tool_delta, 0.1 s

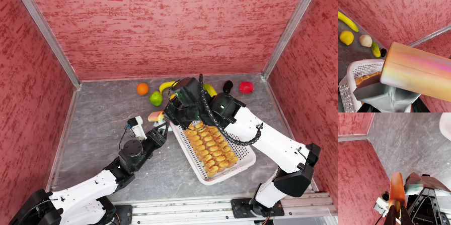R -20 578 384, -59 70 40, 57 71 -40, 5. L -34 664 380, 54 8 84, 44 -87 -20, 41. Camera 890, -1 83 56, 100 2 0

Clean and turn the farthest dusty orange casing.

R500512475495500500495 L500498500501501500490
